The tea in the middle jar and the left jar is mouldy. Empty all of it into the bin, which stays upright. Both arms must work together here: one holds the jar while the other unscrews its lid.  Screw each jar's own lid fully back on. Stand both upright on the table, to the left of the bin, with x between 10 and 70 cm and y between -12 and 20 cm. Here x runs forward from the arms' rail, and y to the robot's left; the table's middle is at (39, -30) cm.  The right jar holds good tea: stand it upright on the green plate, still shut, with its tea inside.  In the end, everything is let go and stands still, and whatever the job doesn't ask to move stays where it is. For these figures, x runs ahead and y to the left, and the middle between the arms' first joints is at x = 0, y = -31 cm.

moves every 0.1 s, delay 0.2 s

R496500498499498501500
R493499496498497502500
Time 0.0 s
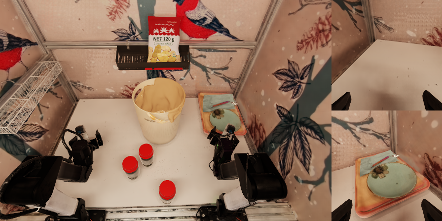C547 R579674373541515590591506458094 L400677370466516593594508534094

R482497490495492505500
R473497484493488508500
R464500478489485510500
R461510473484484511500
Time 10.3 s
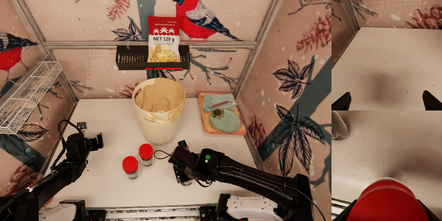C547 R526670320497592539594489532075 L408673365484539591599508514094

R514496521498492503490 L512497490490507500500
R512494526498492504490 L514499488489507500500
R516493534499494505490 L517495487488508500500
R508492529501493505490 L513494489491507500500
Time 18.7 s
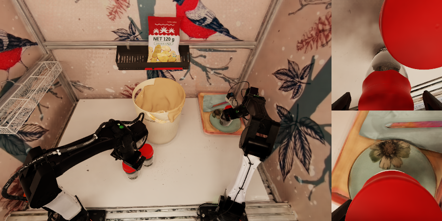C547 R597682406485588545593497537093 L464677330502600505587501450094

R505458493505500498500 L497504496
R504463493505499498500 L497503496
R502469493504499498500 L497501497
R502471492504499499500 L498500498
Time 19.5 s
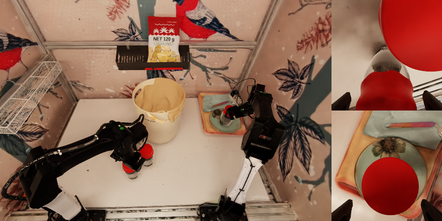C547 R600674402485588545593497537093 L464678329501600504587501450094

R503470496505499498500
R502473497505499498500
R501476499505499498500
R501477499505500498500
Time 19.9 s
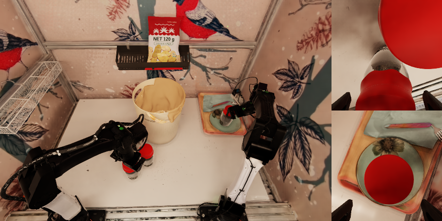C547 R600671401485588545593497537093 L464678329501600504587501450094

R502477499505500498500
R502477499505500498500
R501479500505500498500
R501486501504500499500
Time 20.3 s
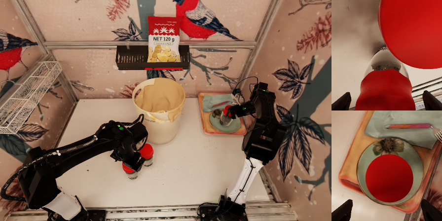C547 R600670401486588545593496537093 L464678329501600504587501450094

R500495501
R501502501
R501504501
R501504501
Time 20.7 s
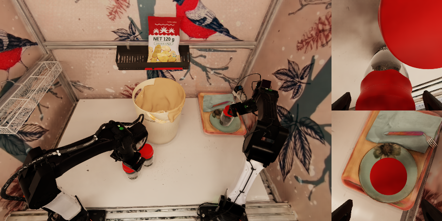C547 R600664400487586549593494537093 L464678329501600504587501450094

R500504501
R500504501
R500504501
R501504501
R501504501
R500504501
R500504501
R500504500
R500504500
R500504500
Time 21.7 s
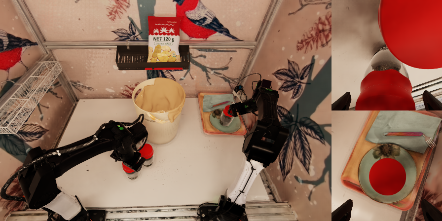C547 R601664401487586550593493536093 L464678329501600504587501450094

R500504500
R500504500
R500503500
R500502499
L500500500500499500460
L500499500500499500460
L500499500500500500460
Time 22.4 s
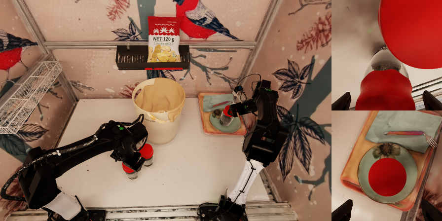C547 R601665401487586549593494537093 L464678329501600504587501450085

L500499500500500500460
L500500500500500500460
L500500500500500500460
hold
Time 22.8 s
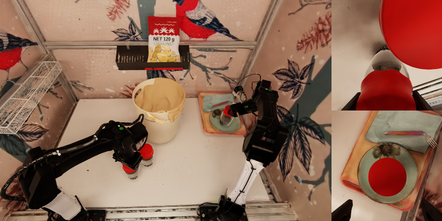C547 R601665401487586549593494536093 L464678329501600505587501451065

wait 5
R497498499502499500500 L500496500
R495498498504499500500 L500493500
R489494494511497501500 L499485500500500499490
R485483492519496501500 L499479499
R480470491527495501500 L496473495499499496490
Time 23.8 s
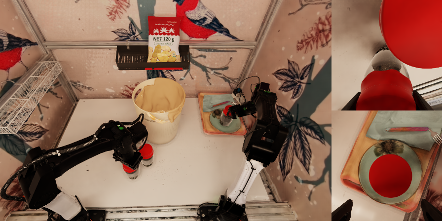C547 R599670399484587547593496537093 L464677329501600505587501451065

R479461495532494500500 L494469492499499495490
R476460495534492501500 L491469487498498491490
R474461494534491503500 L490469487498498489490
R472462490533490504500 L489473486497497487490
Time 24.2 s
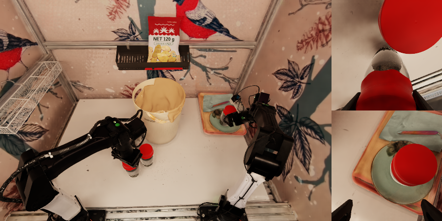C547 R592669391478577560591495540093 L465670328506600506587498451065

R470460488532490504500 L491476485497498485490
R477462494526492503500 L494484488497499488490
R477461492524492503500 L496487488497500489490
R475462489523491504500 L496488487497501489490
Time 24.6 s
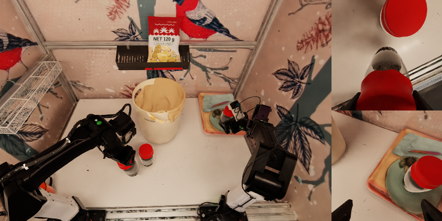C547 R583665383468558575588490546093 L461660325519598507588486455065

R476468485520492504500 L497490489497501489490
R473466483520491504500 L497486489498501488490
R472465482520490504500 L498485489498501487490
R473467480518491505500 L499486490498501488490
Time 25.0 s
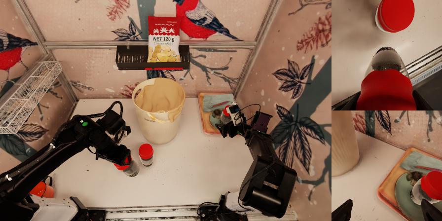C547 R576659378459543581585485551093 L460655323530595507587476457065

R471466479518490505500 L500485490498502487490
R470466478518489505500 L501484491498502487490
R469468477517489505500 L502484492499502486490
R468467476517488505500 L504481493499503486490
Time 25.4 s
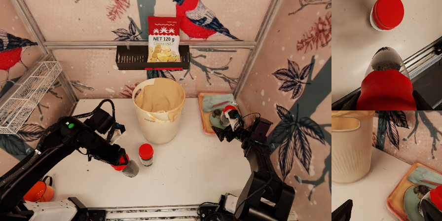C547 R568653370450527582581481556093 L458650320540592507585467459065

R467466475517488505500 L505479493500503485490
R467466475516488505500 L506478494500503485490
R467466474516488504500 L508475495502503484490
R467466473516487504500 L509472496502504483490
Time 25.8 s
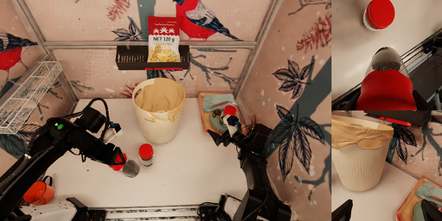C547 R560647362440513579576477561093 L458646318549587506581457460065

R467468473515488504500 L510472496503504483490
R468468472514488504500 L511472497503504483490
R468467471514488505500 L512472497503505483490
R470468472514488505500 L512471498503505483490
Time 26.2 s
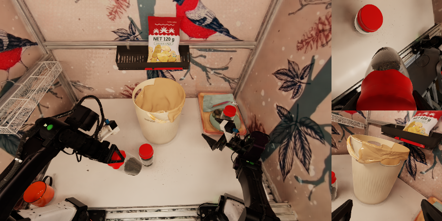C547 R550640353429499571568471568093 L458640318559580507575448460065

R470469472514488505500 L513470499503505483490
R471468472514488505500 L514470499504505483490
R473469472514489504500 L514471499504505483490
R473469471514489504500 L515470500505505483490
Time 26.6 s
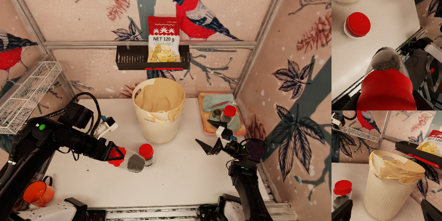C547 R540634344419489558558465574093 L460633317569572508568440458065

R473471470514488505500 L517467502506505482490
R477474474512490505500 L517467503506505482490
R478475474512490505500 L518465503506505481490
R477474474513490506500 L520464504507505480490
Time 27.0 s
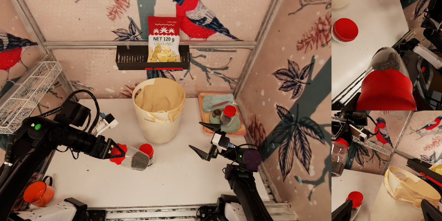C547 R531627334411480542546455577093 L463627317576564507560433456065

R481476479511492506500 L518467504506505482490
R482476479512492506500 L520464504507506482490
R484476480512493505500 L520464503508506482490
R485477481512493505500 L519466503508506483490
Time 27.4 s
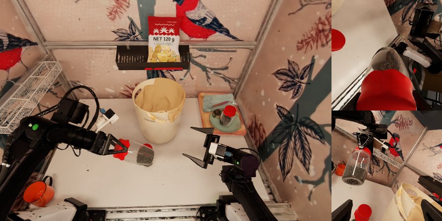C547 R523623325406475524534447578093 L467621318584554507551428453065

R487477486511496505500 L519467502508507483490
R489477490510498505500 L518468502507507484490
R490478493508499505500 L517469501507507485490
R493481498505500505500 L514473501507506487490
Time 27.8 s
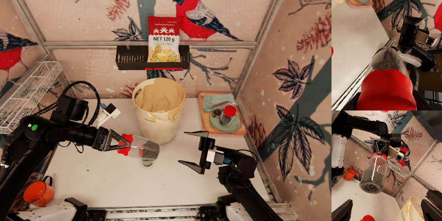C547 R518621318404472510525440576093 L471615319589545507542425449065

R494483502503502505500 L512475501507505488490
R494484505501503505500 L511477501507505489490
R494485506501504505500 L511478500507505489490
R494485507500504504500 L510479499507506489490
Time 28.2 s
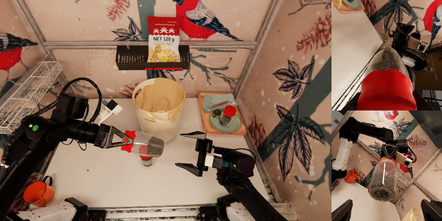C547 R515619315404471503522435573093 L474611319592538506535423446065

R495486508499505504500 L509481499506505490490
R496485508499505504500 L508483499506505491490
R498486508499505504500 L507486499505505492490
R500487507499505504500 L505489499505504493490
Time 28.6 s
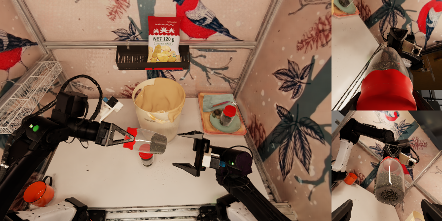C547 R512618314404471502522434572093 L476607320594533505530423444065

R501487506500504504500 L504491499505504494490
R501487505500504504500 L503492498505504495490
R501486505500504504500 L503491498505504495490
R501488504500503504500 L503491498505504495490
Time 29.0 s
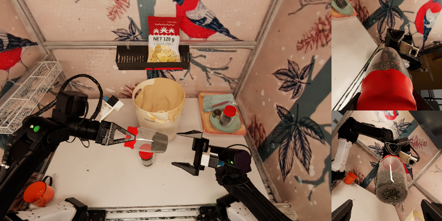C547 R512618315405470503523435572093 L476606320595531505528422444065

R501492503500502503500 L503492499505503496490
R500497501 L502494499504502497490
R500498500 L501497499502502498490
hold
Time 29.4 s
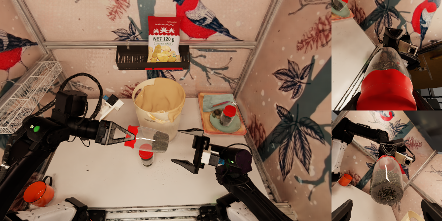C547 R512615316406468506527435572093 L477605319596528503524423441065

hold
hold
L500502502
L500502502
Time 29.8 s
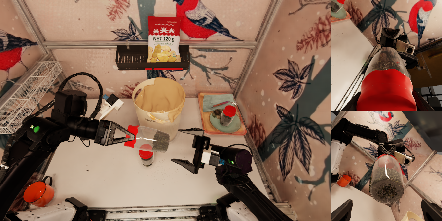C547 R512615316406467506527436571093 L477604319597526502522424439065

L500502501
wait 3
R489499501
R480497502
R480497504
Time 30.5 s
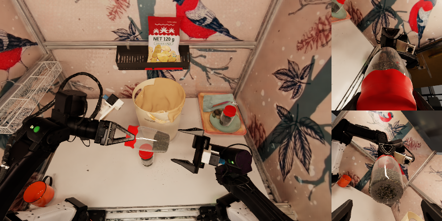C547 R512615316406467506527436572093 L477604319596526502522424439065

R482500509499504499500
R484502511499505499500
R483500509500504499500
R486500509500504499500
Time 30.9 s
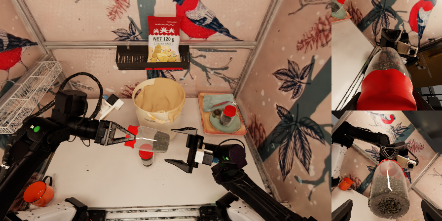C547 R506613315406466503525436573093 L477604319596526502522424439065

R489500508500504499500
R490500506501504499500
R491499504501503500500
R491498504
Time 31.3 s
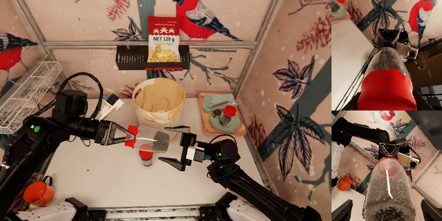C547 R501614317405468505525437574093 L477604319596526502522424439065

R493499504
R494498503
R496498502502502500460
R498499501502502500460
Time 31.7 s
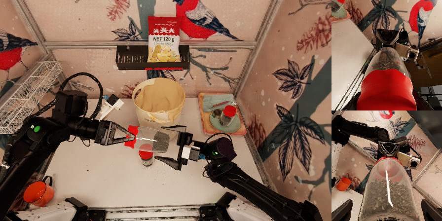C547 R498613318405468506526438574093 L477604319596526502522424439065

R499500501502501500460
R499500500502501499460
R499500500502501499460
R499500500501501500460
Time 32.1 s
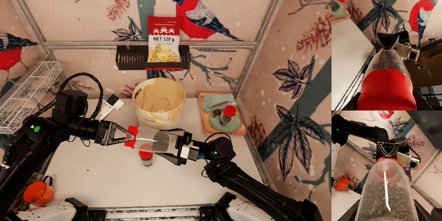C547 R498613318406468506526437573066 L477604319596527502522423440065

L500499501480493501490
L500499501460487502490
L500499501444482503490
L500499501435480504490
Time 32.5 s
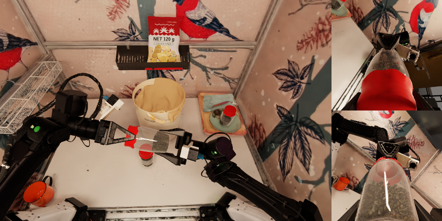C547 R497613318406468507527437573066 L477604319596527502524419447065

L501499500431479504490
L501499500428478504490
L501499500427478504490
R501498498 L501499500426478504490
